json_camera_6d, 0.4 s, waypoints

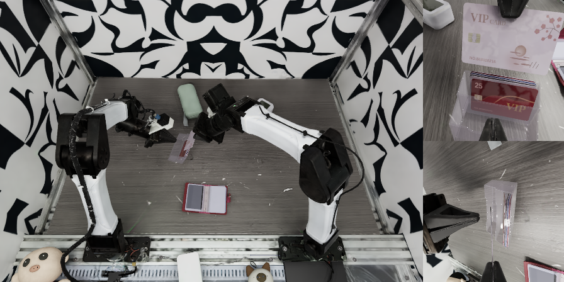R -50 -18 817, -58 29 76, 77 49 41, 0. L -144 -4 882, 85 33 40, -8 85 -53, 0. Camera 839, 1 -51 -86
{"right": {"position": [-0.050, -0.018, 0.817], "rotation": [0.254, -0.825, 0.504, 0.772, 0.487, 0.408], "gripper": 0.000}, "left": {"position": [-0.144, -0.004, 0.882], "rotation": [0.516, -0.420, -0.746, -0.076, 0.845, -0.529], "gripper": 0.000}}

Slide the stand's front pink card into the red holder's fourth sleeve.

{"right": {"position": [-0.037, 0.002, 0.802], "rotation": [0.149, -0.830, 0.538, 0.691, 0.477, 0.543], "gripper": 0.000}, "left": {"position": [-0.134, -0.009, 0.838], "rotation": [0.479, -0.435, -0.762, -0.047, 0.855, -0.517], "gripper": 0.080}}
